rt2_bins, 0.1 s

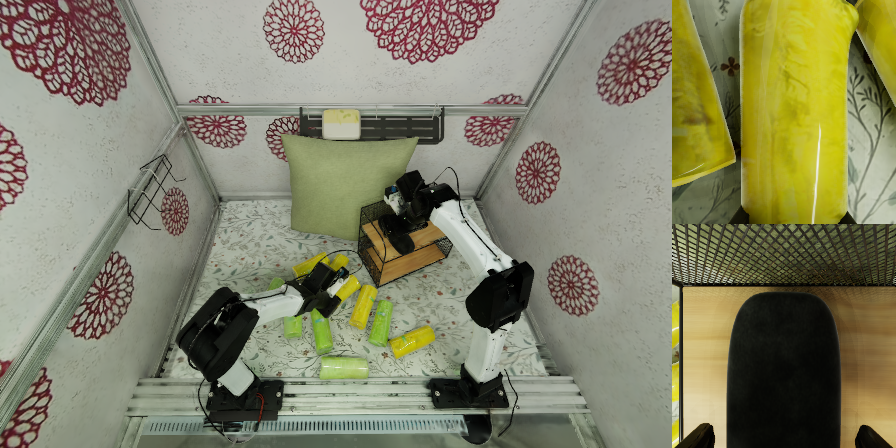R 417 -136 209, 34 16 -93, 41 -91 -1, 79. L 266 71 28, 33 -35 -88, -72 -69 1, 40. Camera -115 61 898, 63 -1 -78, -1 -100 0

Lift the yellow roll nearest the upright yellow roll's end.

0 124 126 141 131 123 135 39 126 129 139 128 129 124 255
